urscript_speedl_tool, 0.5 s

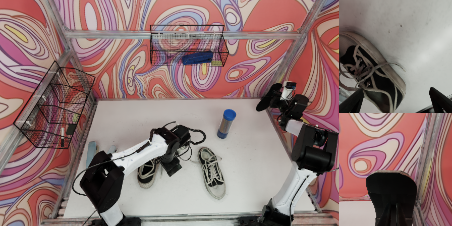R 565 661 717, 0 9 100, 100 3 0, 6. L -16 770 370, -8 98 16, 61 17 -77, 92. Camera 884, 0 76 65, 100 0 0

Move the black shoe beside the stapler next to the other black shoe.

speedl(in_tool([0.000, 0.002, 0.000, 0.00, -0.01, 0.01]), a=5) # right
rq_move(255) # right
speedl(in_tool([-0.044, -0.065, 0.005, -0.14, -0.16, -0.71]), a=5) # left
rq_move(0) # left
